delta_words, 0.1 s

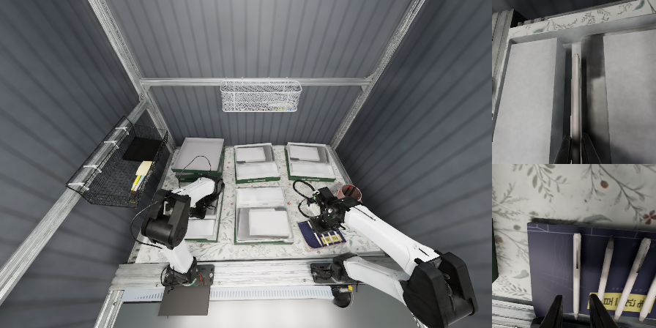R 321 733 210, -2 100 -2, 97 2 25, 24. L -267 726 277, -64 74 -18, -2 22 97, 7. Camera 798, 0 78 63, 100 1 0

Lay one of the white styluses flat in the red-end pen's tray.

R right 1 down 13 near 1 tipaway 0 open 1 L right 1 up 4 near 1 tipaway 0 open 15
